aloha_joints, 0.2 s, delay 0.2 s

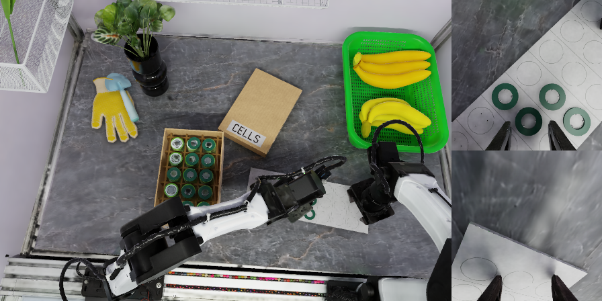R joints 2 90 48 -54 0 67, 217 -297 18, -9 0 -100, -91 -41 8, 49. L joints -63 117 79 -19 -5 -8, 240 -130 36, 31 -42 -85, -80 -60 1, 37. Camera 43 53 901, 34 2 -94, 6 -100 0
[-1.100, 2.050, 1.376, -0.337, -0.096, -0.137, 0.41, 0.036, 1.572, 0.830, -0.936, -0.008, 1.173, 0.54]

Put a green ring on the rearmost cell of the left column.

[-1.096, 2.092, 1.393, -0.352, -0.093, -0.142, 0.42, 0.036, 1.577, 0.823, -0.940, -0.008, 1.178, 0.55]
